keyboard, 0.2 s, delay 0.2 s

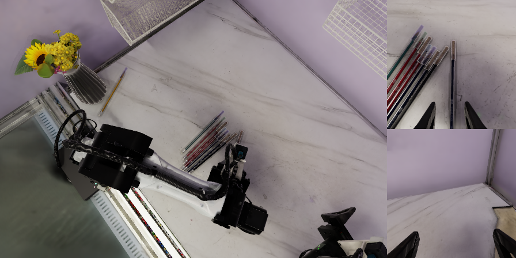R 417 657 -54, 86 15 49, 48 7 -87, 92. L 108 716 110, 24 72 66, 94 1 -35, 31. Camera 779, 0 96 30, 100 0 0

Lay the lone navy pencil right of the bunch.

L> x1
